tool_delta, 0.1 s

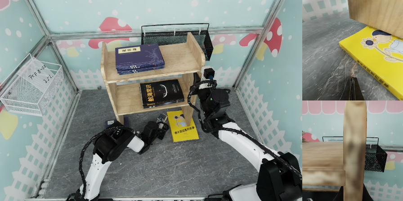R 192 480 576, -16 -25 95, 99 -5 15, 14. L 56 865 559, 50 40 77, 81 9 -57, 0. Camera 877, -1 75 66, 100 2 0

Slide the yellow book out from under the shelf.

R531503496499515502486 L487500500500495501501
